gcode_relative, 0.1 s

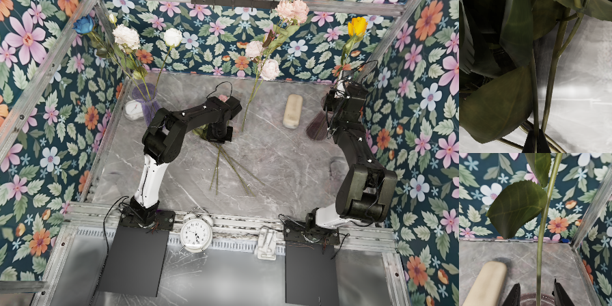R 470 -358 258, 95 -9 -30, -6 -99 11, 29. L 343 68 29, 2 1 -100, -4 -100 -1, 3. Camera -183 -6 946, 46 3 -89, 8 -100 1

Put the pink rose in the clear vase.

T1 G91 G1 X-1.4 Y0.6 Z0.2 A0.0 B0.0 C0.0 S29.1
T2 G91 G1 X-0.2 Y-0.2 Z2.8 A0.0 B0.0 C0.0 S0.0
